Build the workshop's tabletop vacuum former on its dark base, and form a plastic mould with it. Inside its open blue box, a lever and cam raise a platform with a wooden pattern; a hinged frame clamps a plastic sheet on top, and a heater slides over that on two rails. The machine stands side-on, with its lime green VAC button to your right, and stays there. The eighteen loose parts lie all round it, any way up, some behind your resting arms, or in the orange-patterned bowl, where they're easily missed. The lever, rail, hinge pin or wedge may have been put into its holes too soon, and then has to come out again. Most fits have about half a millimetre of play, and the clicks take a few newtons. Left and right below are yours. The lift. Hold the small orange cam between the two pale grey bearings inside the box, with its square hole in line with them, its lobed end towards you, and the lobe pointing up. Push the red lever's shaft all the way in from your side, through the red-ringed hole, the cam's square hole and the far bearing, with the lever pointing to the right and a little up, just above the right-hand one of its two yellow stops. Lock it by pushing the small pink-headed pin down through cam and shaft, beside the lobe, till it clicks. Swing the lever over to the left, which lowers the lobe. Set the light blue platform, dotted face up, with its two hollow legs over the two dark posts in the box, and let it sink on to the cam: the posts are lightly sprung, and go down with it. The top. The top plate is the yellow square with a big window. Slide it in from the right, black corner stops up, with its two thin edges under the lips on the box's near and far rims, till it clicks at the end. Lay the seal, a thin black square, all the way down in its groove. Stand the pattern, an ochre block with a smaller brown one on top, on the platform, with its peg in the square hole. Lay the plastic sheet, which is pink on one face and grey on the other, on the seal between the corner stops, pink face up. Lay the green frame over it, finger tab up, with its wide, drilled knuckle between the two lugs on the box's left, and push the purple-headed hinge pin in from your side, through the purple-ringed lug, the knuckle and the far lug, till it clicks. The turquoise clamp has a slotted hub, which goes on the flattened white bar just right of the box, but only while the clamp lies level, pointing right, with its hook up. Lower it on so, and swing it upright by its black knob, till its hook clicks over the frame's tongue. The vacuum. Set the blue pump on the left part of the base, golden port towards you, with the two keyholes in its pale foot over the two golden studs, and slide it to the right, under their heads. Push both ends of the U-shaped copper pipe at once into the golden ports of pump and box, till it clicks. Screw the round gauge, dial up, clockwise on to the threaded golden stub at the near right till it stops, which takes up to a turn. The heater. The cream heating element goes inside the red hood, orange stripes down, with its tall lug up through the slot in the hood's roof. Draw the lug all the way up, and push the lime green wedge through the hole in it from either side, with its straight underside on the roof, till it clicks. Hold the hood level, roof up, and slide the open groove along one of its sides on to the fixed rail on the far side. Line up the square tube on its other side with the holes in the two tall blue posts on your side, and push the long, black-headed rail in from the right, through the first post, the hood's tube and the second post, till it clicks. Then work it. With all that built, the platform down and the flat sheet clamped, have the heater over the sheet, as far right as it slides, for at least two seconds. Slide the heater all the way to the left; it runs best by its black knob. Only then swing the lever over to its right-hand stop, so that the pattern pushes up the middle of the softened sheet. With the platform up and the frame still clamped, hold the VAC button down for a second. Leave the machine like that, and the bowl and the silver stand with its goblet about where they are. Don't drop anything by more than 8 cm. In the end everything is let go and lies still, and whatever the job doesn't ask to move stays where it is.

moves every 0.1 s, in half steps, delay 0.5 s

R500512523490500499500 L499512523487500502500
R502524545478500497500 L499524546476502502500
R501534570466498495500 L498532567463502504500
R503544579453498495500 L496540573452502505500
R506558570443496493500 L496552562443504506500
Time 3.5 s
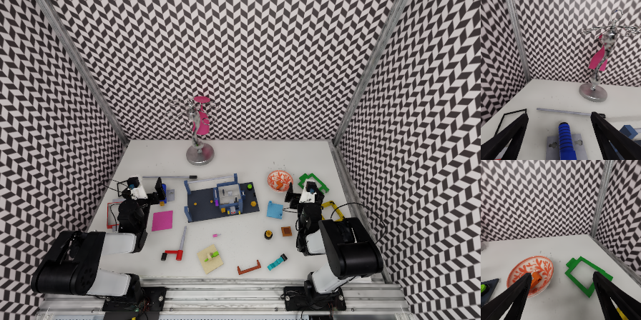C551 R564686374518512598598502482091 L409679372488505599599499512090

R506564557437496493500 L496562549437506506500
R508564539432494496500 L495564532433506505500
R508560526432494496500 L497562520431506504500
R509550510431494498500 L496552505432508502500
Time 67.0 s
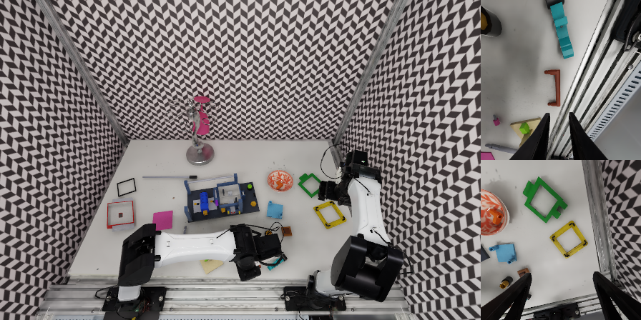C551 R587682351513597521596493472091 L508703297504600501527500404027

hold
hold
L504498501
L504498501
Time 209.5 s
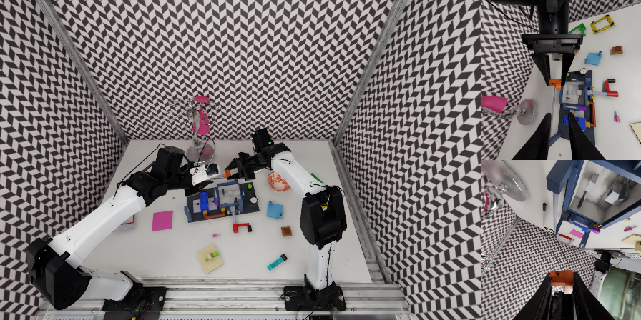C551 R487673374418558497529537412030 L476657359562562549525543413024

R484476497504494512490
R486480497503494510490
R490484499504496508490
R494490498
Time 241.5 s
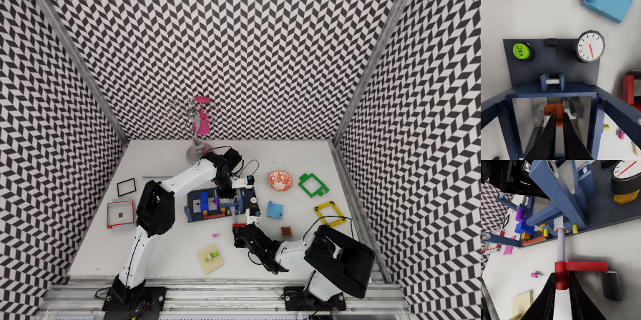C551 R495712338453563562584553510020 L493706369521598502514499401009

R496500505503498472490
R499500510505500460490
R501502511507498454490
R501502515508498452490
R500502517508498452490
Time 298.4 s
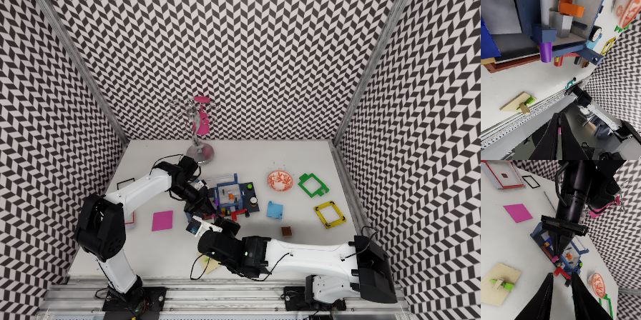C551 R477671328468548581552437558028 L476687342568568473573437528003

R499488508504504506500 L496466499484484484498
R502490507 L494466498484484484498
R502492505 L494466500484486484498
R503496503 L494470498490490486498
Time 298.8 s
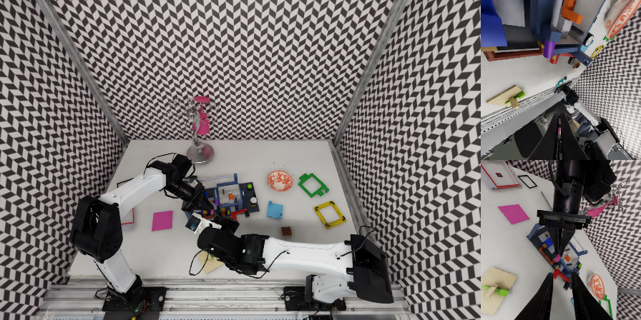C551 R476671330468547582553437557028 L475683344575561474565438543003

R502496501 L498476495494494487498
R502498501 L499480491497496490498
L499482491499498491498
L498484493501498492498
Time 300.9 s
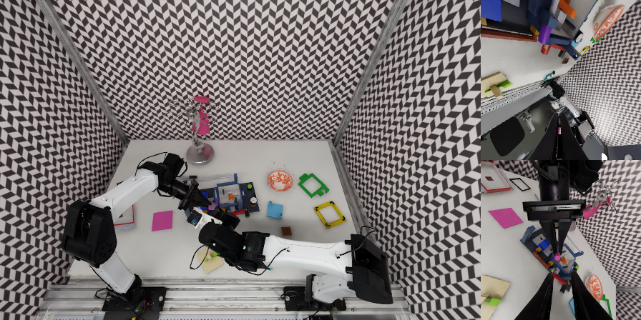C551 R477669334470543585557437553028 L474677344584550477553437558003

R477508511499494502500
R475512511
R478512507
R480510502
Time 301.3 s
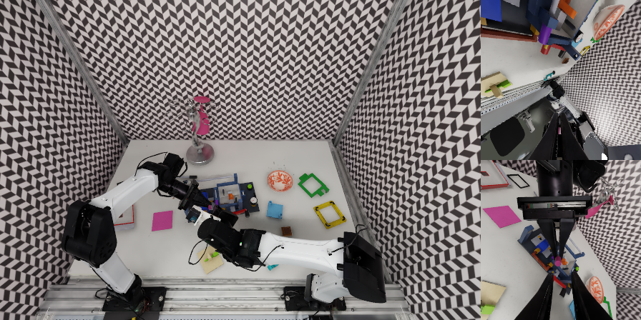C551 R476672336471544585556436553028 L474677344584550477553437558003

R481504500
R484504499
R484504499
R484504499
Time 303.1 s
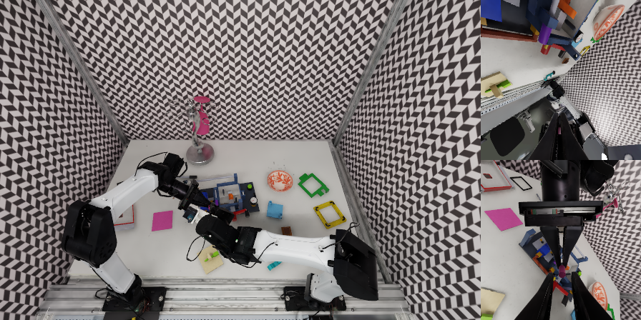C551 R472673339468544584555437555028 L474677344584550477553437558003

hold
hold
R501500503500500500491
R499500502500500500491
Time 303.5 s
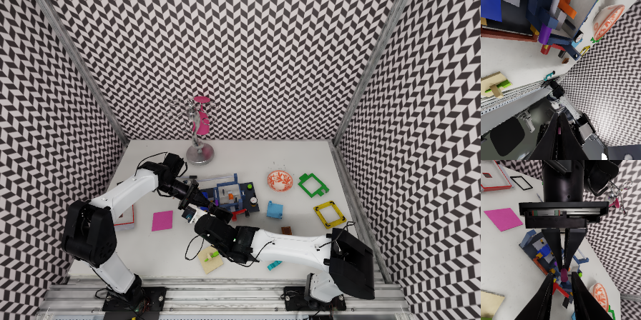C551 R471674339468545584555436555028 L474677344584550477553437558003

R500502500500500500495
hold
hold
hold
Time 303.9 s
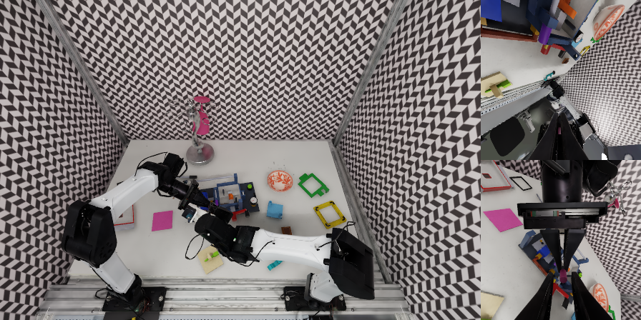C551 R471674340468544584555437555026 L474677344584550477553437558003

R500502500498500499494
R500502500498500499494
hold
hold
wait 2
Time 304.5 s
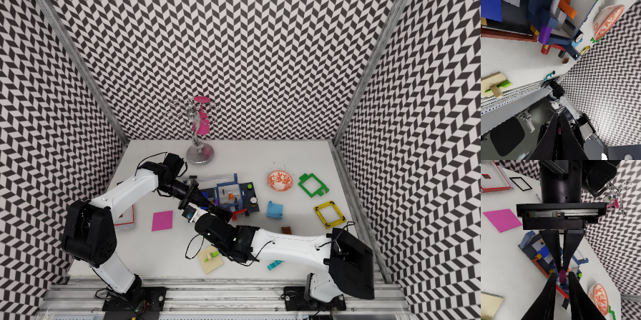C551 R471674340468544584555437555018 L474677344584550477553437558003

R503502499500500500495
R503504499500500500495
R503504499
R503504499
R503504499
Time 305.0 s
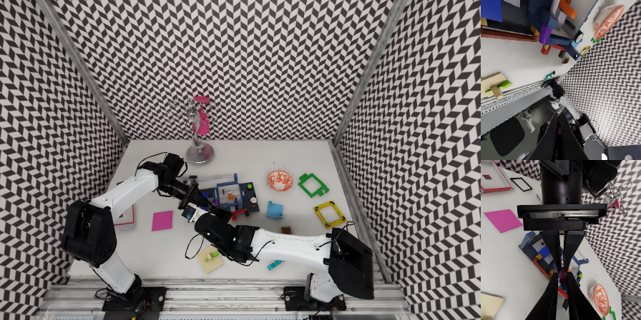C551 R471674340467544584555437555014 L474677344584550477553438558003

R503504499
R503504499500500500491
R503504499500500500491
R503504499500500500492
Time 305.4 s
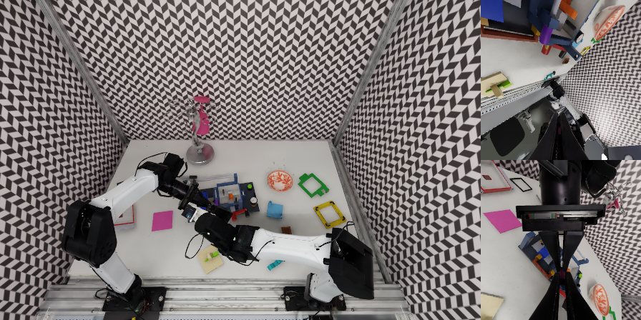C551 R471674340467544584555437555010 L474677344584550477553438558003

R503504499498500499492
R503502499499500497492
R503502499
R503502499
R503502499
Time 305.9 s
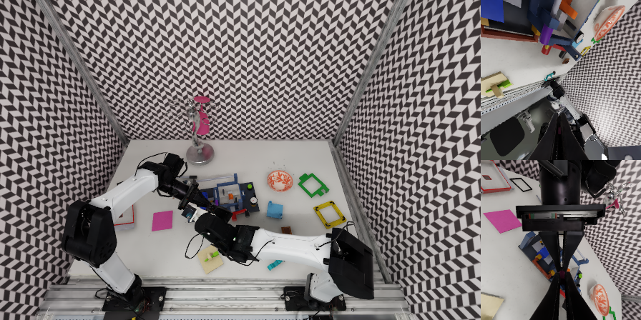C551 R471674340467544584555437555009 L474677344583550477553438558003

R503502499
R503502499
R503502499
R503502499
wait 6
L501500503500500500514
L501500503500500500514
L501500503500500500511
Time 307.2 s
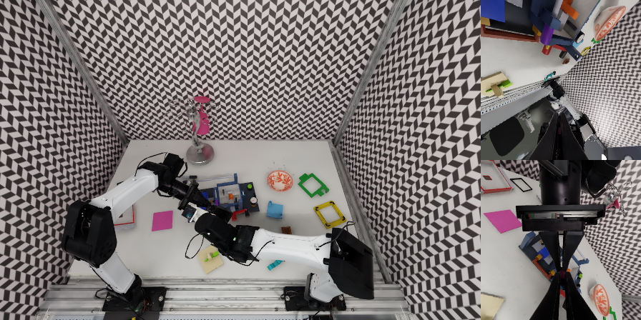C551 R471674340467544584555437555009 L473677344583550477553438558003

R495490502504500508492
R490486503505500510492
R490486503505500510492
R490486503503500510492 L481488506
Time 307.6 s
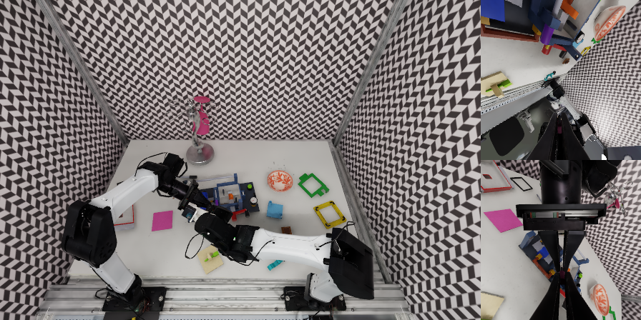C551 R471675340468546583554436555009 L474677344583550477553438558010

R493488502504500508492 L464478511
R496492501 L454472510
R497496501 L466482499
L474488489494506500500
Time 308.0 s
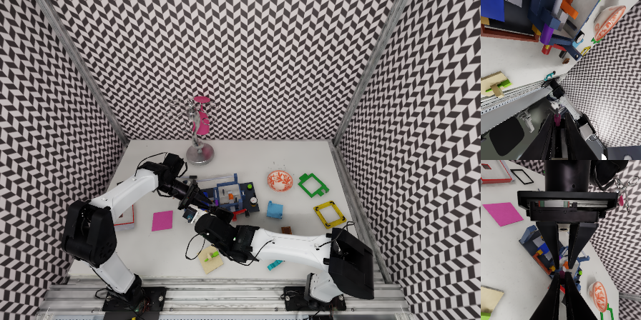C551 R472676339469547583552436556009 L474677344583550477553438558015

L477490488493506502500
L477488494494504500500
L477486494
L482488492496504501500
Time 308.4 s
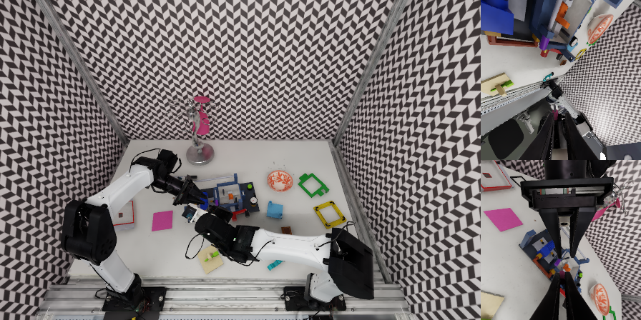C551 R471675340467545583555437555009 L469674348584550481551436558015

L484490492495504502500
L484490492495502502500
L482492492495502502500
L486496491493502502500
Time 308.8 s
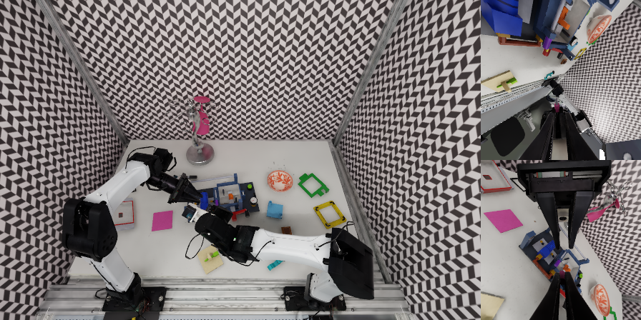C551 R471674340467544583555437555009 L465672348584550479552437557015

L491498490495502502500
L497500490495502502500
L497500490495502502500
L496500492495502502500
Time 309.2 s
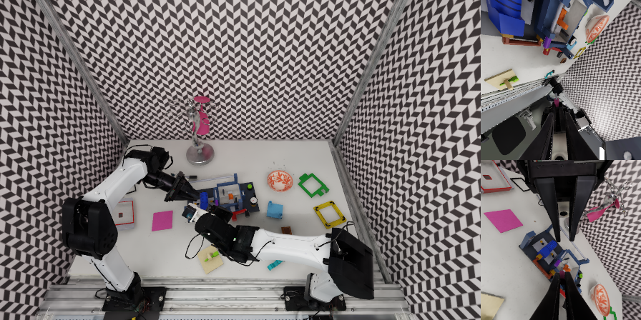C551 R471674340467544583555437555009 L462670348584550479552436557015

L496500492495502502500
L498502495
L498502495
L499502497
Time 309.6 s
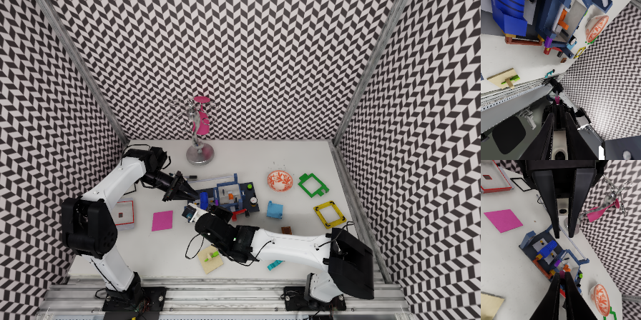C551 R471674340467544583555437555009 L461670348584550479552436557015

hold
hold
hold
R527508507491504501492
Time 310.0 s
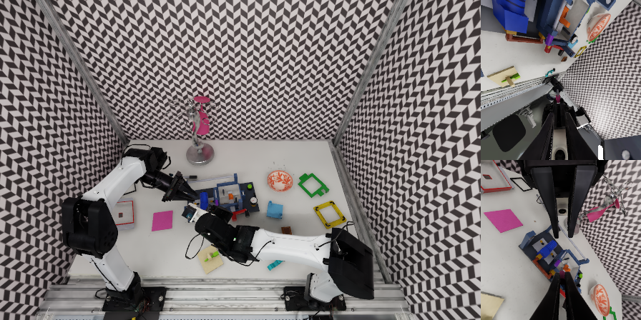C551 R471674340467544584555437555009 L461669347584549477552437558015

R554514516482508502492
R574524525470514507492
R579530529461518510492
R550532513465512509492
R538538511461512508492
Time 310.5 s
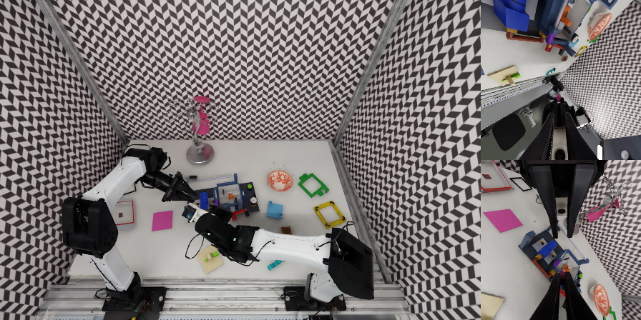C551 R471674340467544584555437555009 L461669347584549477553438558015

R532534513458514511492
R527524526454520516492
R520514541454524518492
R510520539450524517492
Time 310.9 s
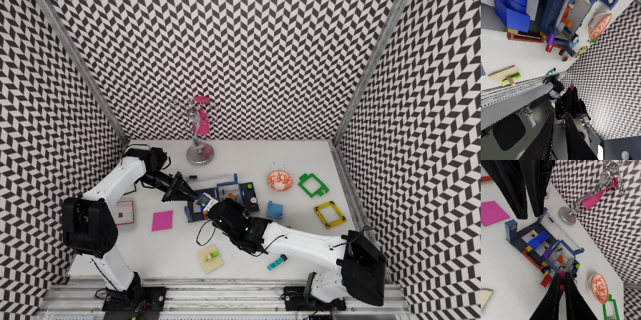C551 R483675346474552582562444555009 L461669347584550477553438558015

R510530533448524516492
R516534527446526515492
R519532524448528516492
R518530521447530518492
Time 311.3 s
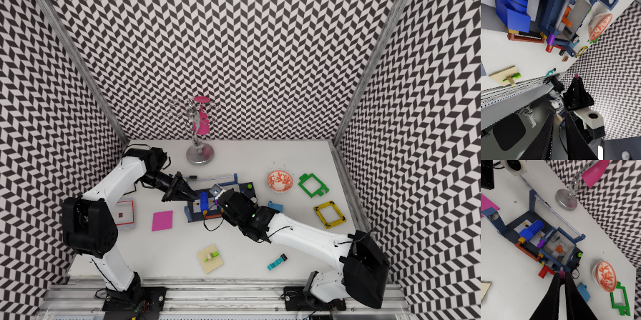C551 R491678351480564574570457556009 L461670347584550477553438558015

R517530518449530519492
R510536520449530519492
R502542520449532519492
R483558526449532519492
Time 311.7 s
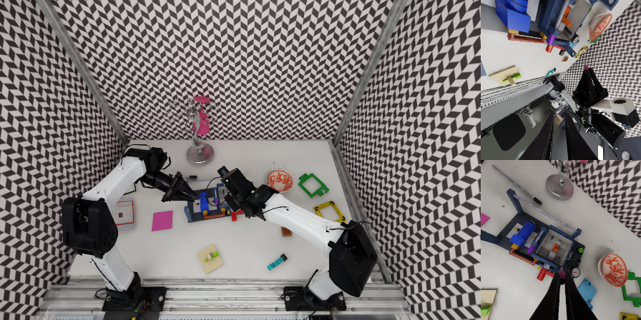C551 R495679360484576563581474552009 L461670347584550477553438558015

R469570528449534519492
R462580525454532516492
R462578519459528514492
R468568512466524512492
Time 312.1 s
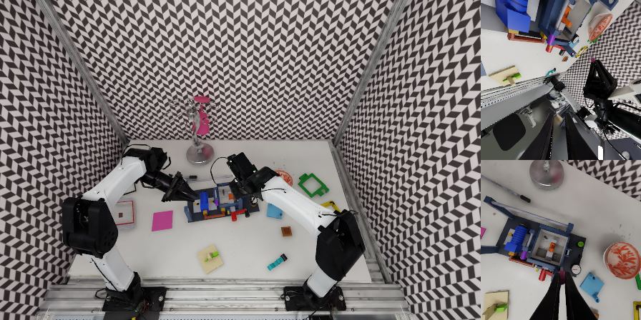C551 R499680367487586549591491541009 L461670347584550477553438558015

R474550508473520510492
R480544504480514508492
R484542499484510505492
R486542497486506504492
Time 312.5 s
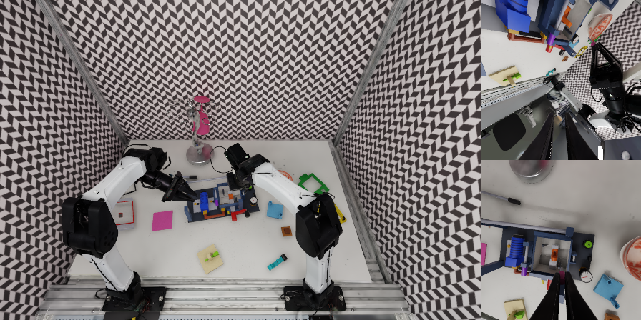C551 R495689373487593534597504526009 L461670347584550477553438558015

R486542497489504502492
R484540499490504503492
R484538499490502503492
R486540497490502503492
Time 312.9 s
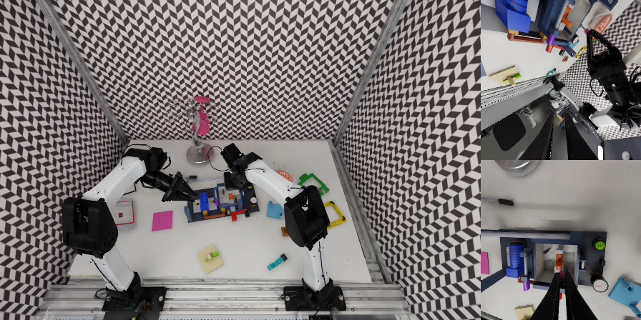C551 R492696375487595526598509517009 L461670347584550477553438558015

R489542496491502501492
R489540496491500501492
R489544494489500501492
R492542493489500501492
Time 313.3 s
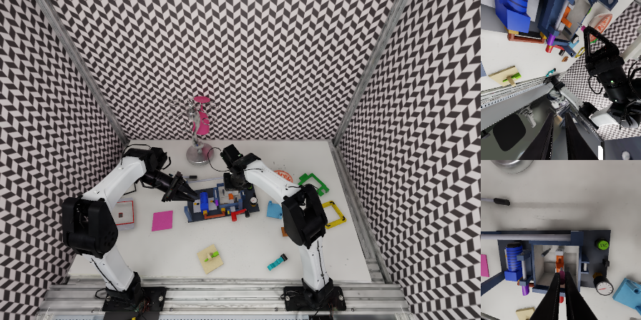C551 R492698376487596525598510514009 L461670347584550477553438558015

R492540491489500501492
R492536491490500499492
R492534491492500499492
R492532491492500499492
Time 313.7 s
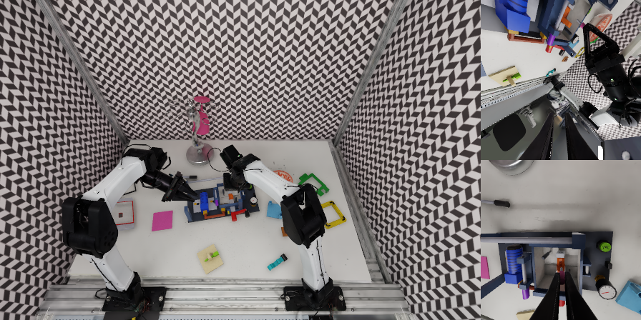C551 R491699376486596525598511514009 L461670347584550477553438558015

R492532491491500501492
R492530491492500499492
R494520492494500500492
R496508494
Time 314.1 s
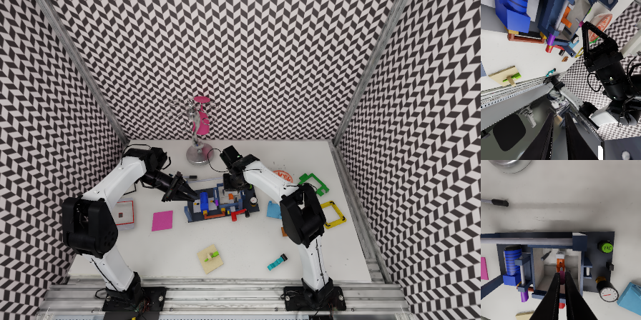C551 R491700376486596525598511514009 L461670347584550477553438558015

hold
hold
hold
hold
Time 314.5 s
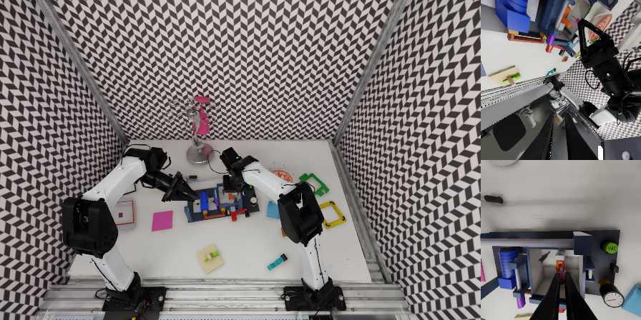C551 R491704376486597522599511513009 L461670347584550477553438558016

hold
hold
hold
hold
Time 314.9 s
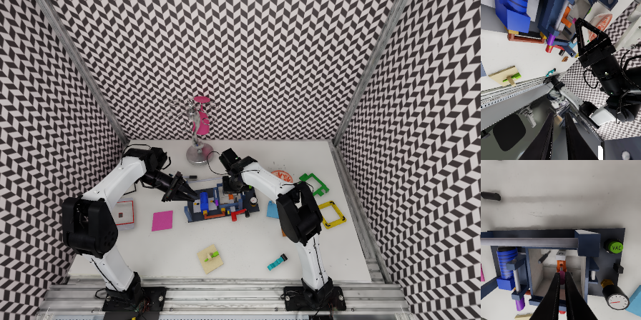C551 R490705375486597521599511513009 L461670347584550477553438558016

hold
hold
R499500502
R499502504503498499492
R499502504
R499502504
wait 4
R499504502
R497508501
R499508502
R499508502
R502508501
R502508501
R502508501
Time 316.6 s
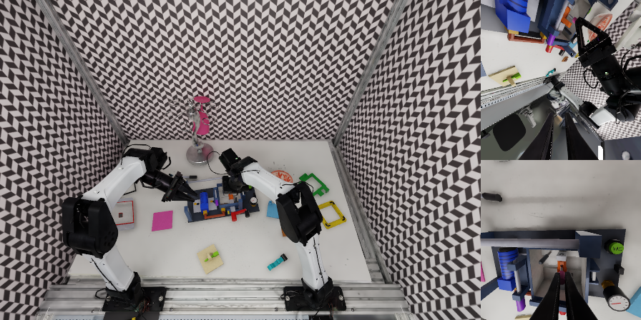C551 R490704375486597522598512513009 L461670347584550477553438558016

R502508501
R502508501
R502508501
R502504501
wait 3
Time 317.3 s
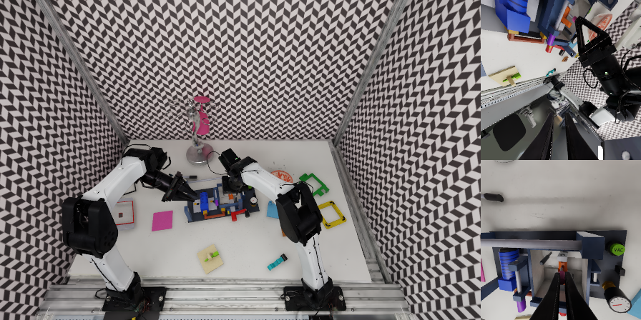C551 R489705376485596522598512514009 L461670347584550477553438558016

R500502500502500501492
R501502498
R501504498
R498500499
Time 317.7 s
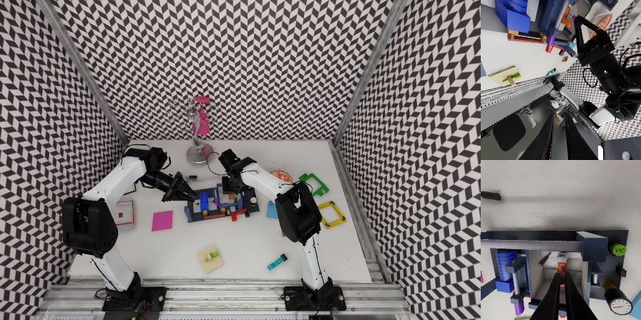C551 R490706376486597522598511514009 L461670347584550477553438558016

R498500499
R498502499
hold
hold
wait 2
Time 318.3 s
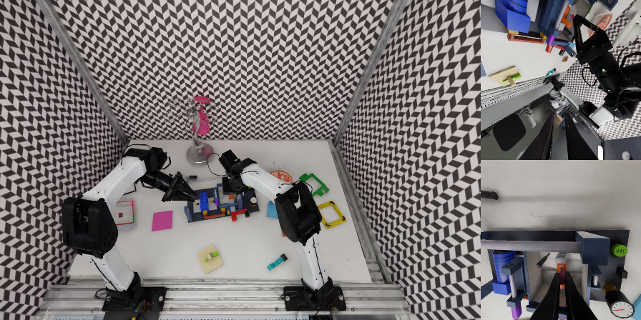C551 R490707376486597522598511514009 L461670347584550477553438558016

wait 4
R498506499
R496510499
R496514499
R496518499
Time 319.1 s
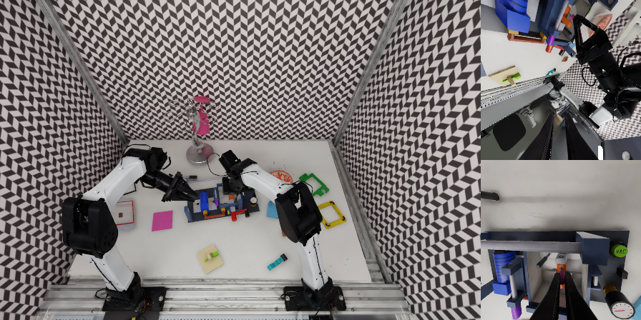C551 R490707376486596523598511514009 L461670347584550477553438558016

R496520499
R494524498
R494528500
R494530500
R494532498
R494532498
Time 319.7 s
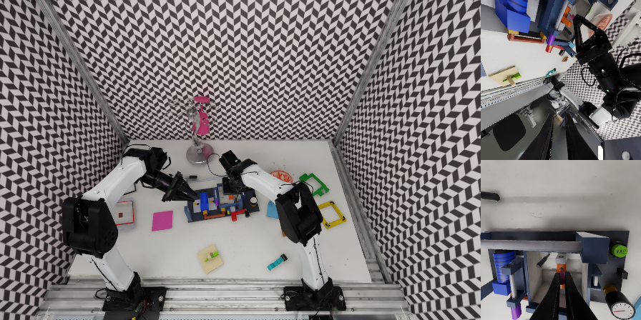C551 R490706376486596523598511514009 L461670347584550477553438558016

R494534498
R492536497
R492536497
R494536498
